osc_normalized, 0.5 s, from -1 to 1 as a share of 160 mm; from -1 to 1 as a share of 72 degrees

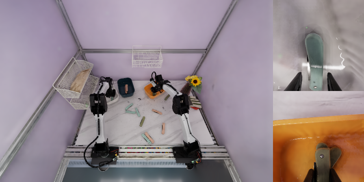R 571 -107 40, 41 26 -87, 51 -86 -1, 23. L 495 329 25, 12 0 -99, 9 -100 1, 39. Camera -120 68 885, 63 0 -78, 0 -100 0

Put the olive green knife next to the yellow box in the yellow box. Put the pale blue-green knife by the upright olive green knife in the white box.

[-0.042, -0.105, 0.337, 0.012, -0.035, -0.109, 0.13, -0.155, -0.215, 0.532, -0.001, -0.034, 0.027, 0.17]
